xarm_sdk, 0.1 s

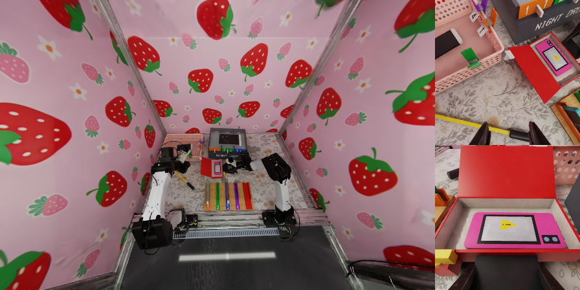R 351 10 25, -1 94 -35, 100 0 -2, 60. L 291 274 208, 55 -32 -77, -50 -86 0, 40. Camera -119 87 893, 63 -2 -77, -3 -100 0
right.set_servo_cartesian([351.1, 9.7, 24.7, -176.9, -69.4, 87.1])
right.set_gripper_position(542)
left.set_servo_cartesian([291.0, 274.4, 207.9, -179.7, -39.6, -30.4])
left.set_gripper_position(363)

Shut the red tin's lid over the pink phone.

right.set_servo_cartesian([351.5, 9.2, 26.3, -177.8, -69.8, 88.1])
right.set_gripper_position(173)
left.set_servo_cartesian([290.9, 274.3, 207.7, -179.7, -39.6, -30.4])
left.set_gripper_position(364)
